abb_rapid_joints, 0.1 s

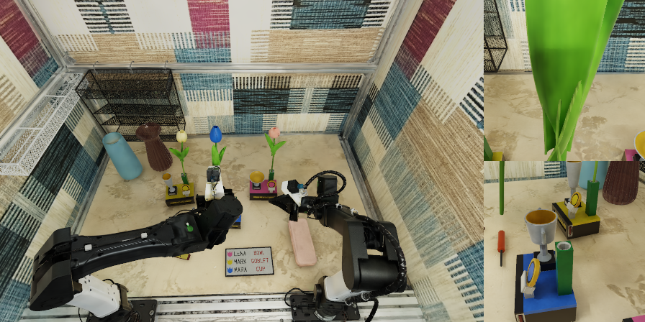R joints -4 85 34 7 -76 -44, 295 -167 154, 26 95 -18, 97 -26 0, 0. L joints -67 88 65 -7 -65 -27, 295 9 272, 97 2 -23, 2 -100 -2, 4. Camera -116 -60 887, 62 -1 -78, -3 -100 -1
T_ROB_R: MoveAbsJ [-4.4,84.9,34.1,6.8,-76.0,-44.1], vmax, fine, tool0;
T_ROB_R: g_MoveTo 0.0;
T_ROB_L: MoveAbsJ [-67.0,88.1,64.6,-7.1,-65.2,-27.3], vmax, fine, tool0;
T_ROB_L: g_MoveTo 3.9;

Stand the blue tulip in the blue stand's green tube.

T_ROB_L: MoveAbsJ [-66.2,92.1,64.9,18.4,-66.0,-9.8], vmax, fine, tool0;
T_ROB_L: g_MoveTo 0.0;
